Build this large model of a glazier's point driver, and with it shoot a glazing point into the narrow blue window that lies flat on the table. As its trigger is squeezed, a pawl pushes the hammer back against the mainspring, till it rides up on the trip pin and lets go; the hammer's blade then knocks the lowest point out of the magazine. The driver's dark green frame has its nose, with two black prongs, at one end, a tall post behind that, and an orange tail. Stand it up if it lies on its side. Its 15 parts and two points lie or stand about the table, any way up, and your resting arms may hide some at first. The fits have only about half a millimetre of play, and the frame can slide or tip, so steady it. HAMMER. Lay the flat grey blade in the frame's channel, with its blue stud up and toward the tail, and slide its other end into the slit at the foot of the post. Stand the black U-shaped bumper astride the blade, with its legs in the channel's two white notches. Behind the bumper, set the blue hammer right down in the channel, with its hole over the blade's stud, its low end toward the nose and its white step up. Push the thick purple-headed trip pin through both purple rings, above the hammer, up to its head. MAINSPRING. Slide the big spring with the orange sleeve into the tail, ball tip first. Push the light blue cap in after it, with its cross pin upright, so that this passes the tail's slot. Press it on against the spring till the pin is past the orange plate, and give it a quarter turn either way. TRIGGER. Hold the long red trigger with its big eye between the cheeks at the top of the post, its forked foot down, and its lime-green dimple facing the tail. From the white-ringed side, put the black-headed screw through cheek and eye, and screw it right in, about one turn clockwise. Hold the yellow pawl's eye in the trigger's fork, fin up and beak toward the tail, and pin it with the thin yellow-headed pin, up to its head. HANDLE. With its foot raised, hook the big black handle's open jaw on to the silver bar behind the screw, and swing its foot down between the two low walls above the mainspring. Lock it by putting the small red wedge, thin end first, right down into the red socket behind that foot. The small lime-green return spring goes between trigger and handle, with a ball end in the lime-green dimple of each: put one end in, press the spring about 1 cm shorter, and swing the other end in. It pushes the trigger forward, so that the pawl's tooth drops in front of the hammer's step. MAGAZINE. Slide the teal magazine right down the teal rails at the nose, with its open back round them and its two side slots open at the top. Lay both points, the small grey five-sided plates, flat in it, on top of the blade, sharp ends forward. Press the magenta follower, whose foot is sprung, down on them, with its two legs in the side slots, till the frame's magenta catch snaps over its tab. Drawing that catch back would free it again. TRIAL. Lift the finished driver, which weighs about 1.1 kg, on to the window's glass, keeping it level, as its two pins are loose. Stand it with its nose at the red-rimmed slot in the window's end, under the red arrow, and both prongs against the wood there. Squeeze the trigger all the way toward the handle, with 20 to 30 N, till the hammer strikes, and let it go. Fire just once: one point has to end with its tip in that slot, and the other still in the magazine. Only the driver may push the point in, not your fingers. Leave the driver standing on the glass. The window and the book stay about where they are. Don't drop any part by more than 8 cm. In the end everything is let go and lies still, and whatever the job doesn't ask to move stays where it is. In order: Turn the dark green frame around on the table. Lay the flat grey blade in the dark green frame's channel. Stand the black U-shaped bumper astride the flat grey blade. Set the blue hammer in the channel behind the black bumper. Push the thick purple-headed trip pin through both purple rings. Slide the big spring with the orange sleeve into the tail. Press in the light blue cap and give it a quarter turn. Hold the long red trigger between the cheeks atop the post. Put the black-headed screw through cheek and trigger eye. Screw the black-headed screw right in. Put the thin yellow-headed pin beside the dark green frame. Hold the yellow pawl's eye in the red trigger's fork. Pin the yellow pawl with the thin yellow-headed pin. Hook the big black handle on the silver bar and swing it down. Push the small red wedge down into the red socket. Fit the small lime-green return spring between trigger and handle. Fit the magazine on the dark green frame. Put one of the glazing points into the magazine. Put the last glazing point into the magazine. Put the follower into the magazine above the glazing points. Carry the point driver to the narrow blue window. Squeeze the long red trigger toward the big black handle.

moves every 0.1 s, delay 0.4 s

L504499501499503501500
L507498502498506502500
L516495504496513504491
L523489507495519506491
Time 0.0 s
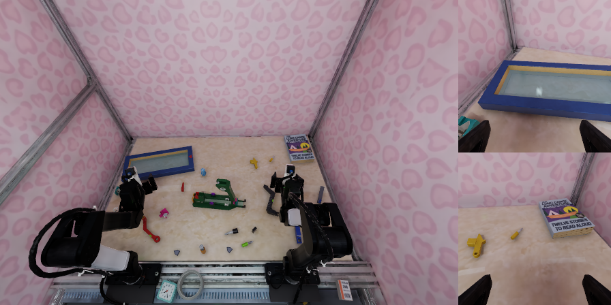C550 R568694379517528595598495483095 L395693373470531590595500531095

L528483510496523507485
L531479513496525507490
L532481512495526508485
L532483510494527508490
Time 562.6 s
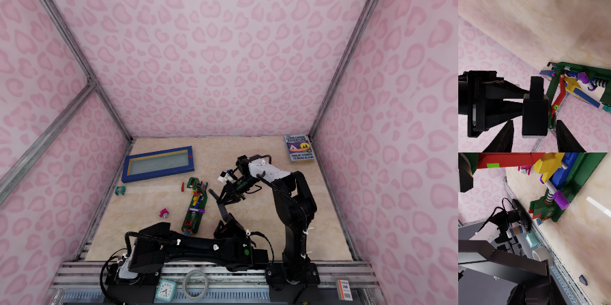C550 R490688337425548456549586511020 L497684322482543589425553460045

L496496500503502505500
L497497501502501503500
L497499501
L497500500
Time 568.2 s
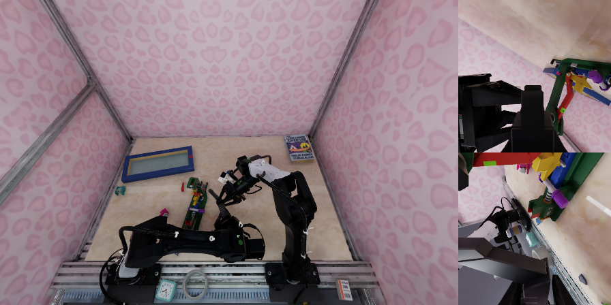C550 R490688336425549455550586511032 L494686329482539590421548463022

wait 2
R502498503
R504497505500501500500
R508494506
R511492507
R513490510
R513489510
R512490508 L498496493501499497490
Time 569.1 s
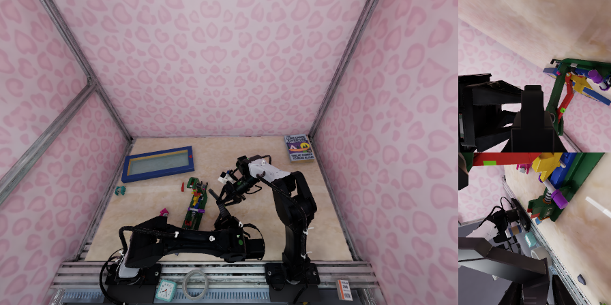C550 R491688336425549455549586511032 L494686329482539590421548463022

R513493506 L496492485501499494490
R510496505497500498500 L491485475502497489490
R508498503497500498500 L487479466502496484490
R506499502497500499500 L485479468502495484490
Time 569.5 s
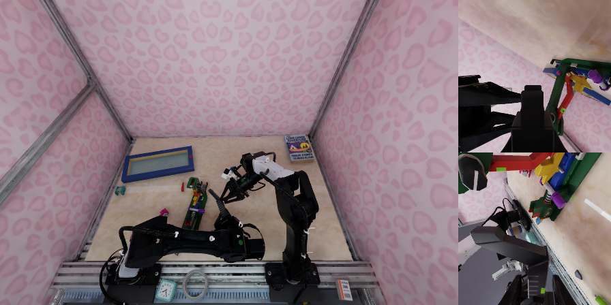C550 R495684340424549457549586513032 L494686329482539590421548463022

R504500502497500499500 L481481474501491482490
R502500503497500499500 L477485480499487482490
R501500503497500499500 L475491491496483482490
R501501503497500499500 L476494499493480482490
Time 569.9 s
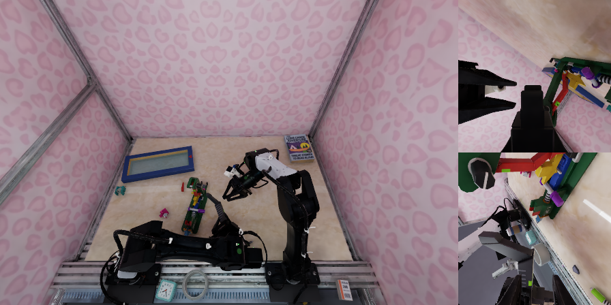C550 R497683341424549457549586513032 L493682321485539591426557463022

R501501502497500499500 L477497504492478482490
R501501502 L478499506491477482490
L478501507491477483490
L479501505491478483490
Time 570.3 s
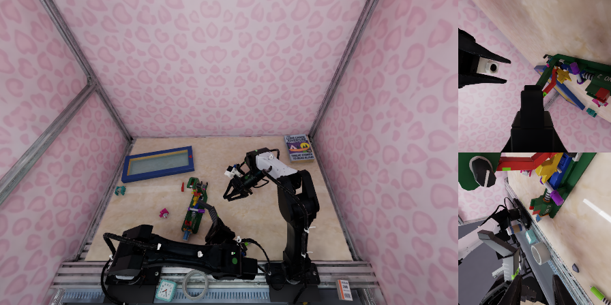C550 R498683341425549457549586513032 L487677315483545588444569454022

L481501503491478483490
L482501502491478483490
L482502501491477484490
L482502501491477484490
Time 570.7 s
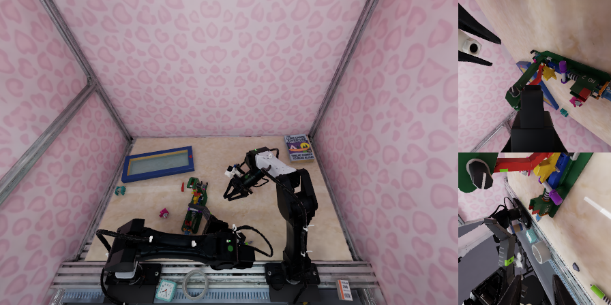C550 R498683341425549456550586511032 L481677318474556579468572439022

L483502500491477484490
L483502500491477484490
L484502499491477484490
L485503498491476484490
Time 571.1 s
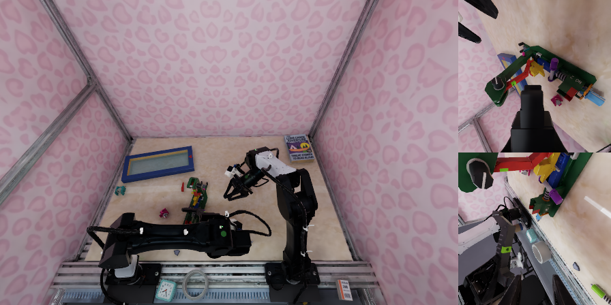C550 R498683341425549456550586511032 L476677319469567568494570429022

L486504497492476484490
L487505497492476485490
L487505497492476485490
L487506497491476485490
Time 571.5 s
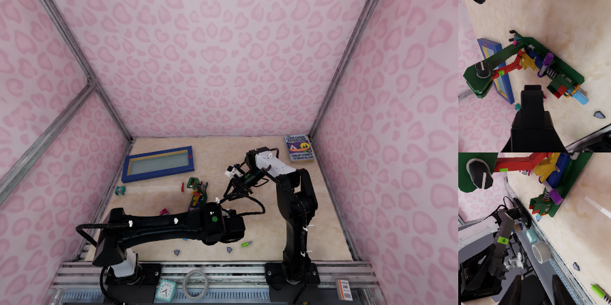C550 R498683341425549456550586511032 L472677320468577555522563425022

L488507496491476485490
L489508496491476485490
L491509496491476485490
L492509496491476485490
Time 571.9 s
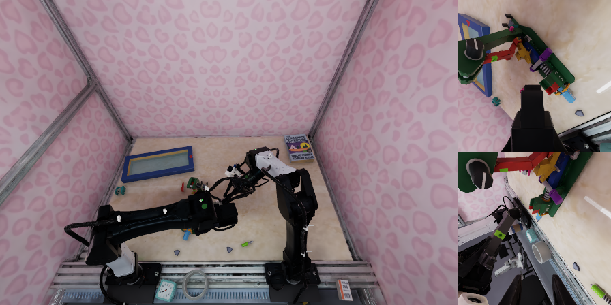C550 R498683341425549456550586511032 L468676321470585543547553429022

L494509497491477484490
L495508498491477484490
L497510505492477483490
L498511512493477482490
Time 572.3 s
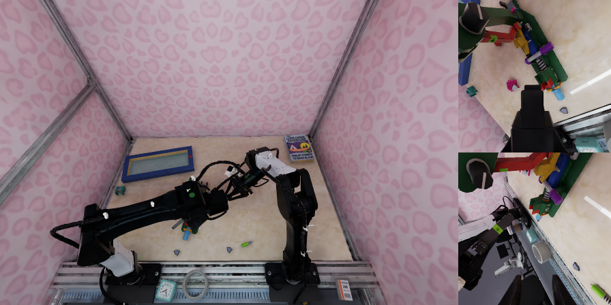C550 R498683341425549456550586511032 L463676321475592531570539440022

L499513516494479483490
L502512515495483485490
L505510513496487487490
L507509509497491490490
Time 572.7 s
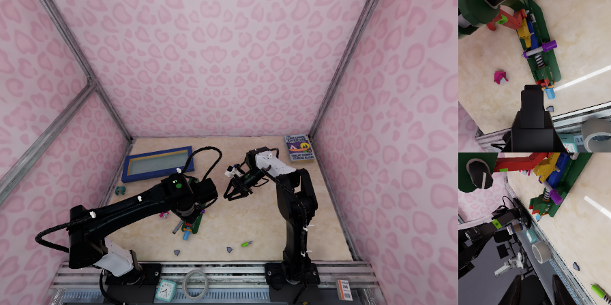C550 R498683341425549456550586511032 L459676323483597520587524456022

L506508508498492491490
L505508508498493492490
L504507508498492492490
L504507509498492492490
